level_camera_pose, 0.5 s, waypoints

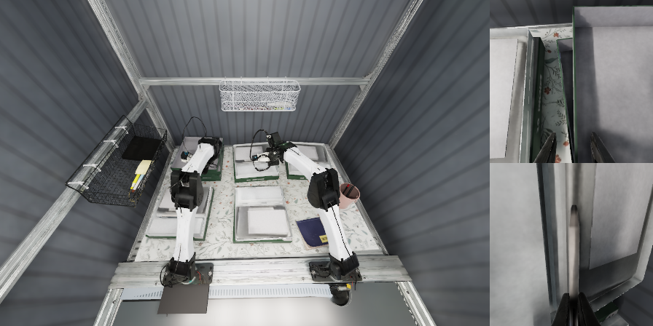R 138 712 607, -16 86 49, -10 -51 86, 7. L -274 685 505, -64 77 5, 7 0 100, 29. Camera 798, 0 78 63, 100 1 0
R535678402484586549490449586007 L431671376436577505507500600029

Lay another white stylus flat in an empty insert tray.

R535679401484586548490450586000 L431671376436577504507500600030
